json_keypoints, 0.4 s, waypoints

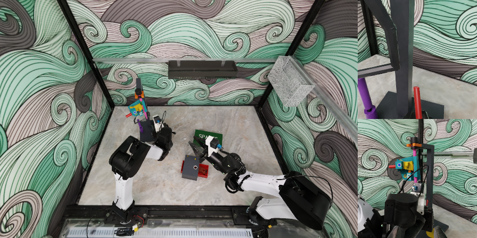R 256 -13 274, 60 76 25, 79 -62 0, 33. L 464 195 149, 90 44 -6, 44 -89 5, 5. Camera -123 49 879, 64 1 -77, 0 -100 0
{"right": {"points": [184.8, -103.9, 243.3, 235.4, 3.9, 273.6, 277.4, -29.1, 273.9]}, "left": {"points": [356.7, 141.9, 156.9, 469.7, 183.6, 150.1, 458.5, 206.2, 148.8]}}

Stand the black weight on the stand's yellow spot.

{"right": {"points": [184.3, -103.4, 243.7, 235.3, 4.3, 274.0, 277.4, -29.1, 274.2]}, "left": {"points": [377.1, 141.6, 137.3, 490.8, 179.6, 126.4, 482.7, 198.5, 126.4]}}
